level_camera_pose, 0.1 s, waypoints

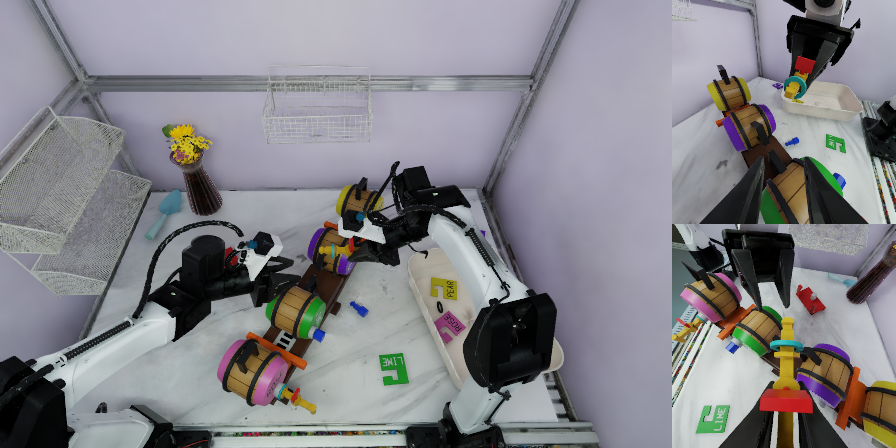R 36 636 448, -77 64 2, -7 -11 99, 19. L -95 659 415, 87 30 38, 41 -7 -91, 40. Camera 884, 0 77 64, 100 0 0
R509659362423564502493489599019 L476665354587530538541493409040

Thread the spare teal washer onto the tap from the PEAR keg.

R517653363429567521502471596000 L478668357575543550559492419040
